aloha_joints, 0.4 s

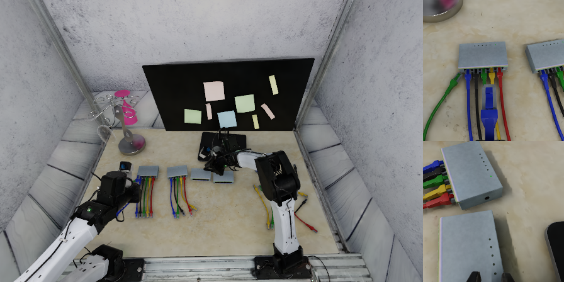R joints 21 122 77 -11 -41 -43, 421 -28 57, 18 76 -63, 97 -23 -1, 14. L joints -17 46 32 -29 -10 -10, 267 257 160, 76 -4 -65, -5 -100 1, 5. Camera -146 -47 877, 67 -1 -74, -1 -100 -1
[-0.291, 0.795, 0.559, -0.498, -0.172, -0.176, 0.06, 0.374, 2.130, 1.349, -0.195, -0.709, -0.743, 0.16]

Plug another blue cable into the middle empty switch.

[-0.681, 0.906, 0.797, -0.782, -0.471, -0.509, 0.00, 0.374, 2.130, 1.349, -0.195, -0.709, -0.743, 0.16]
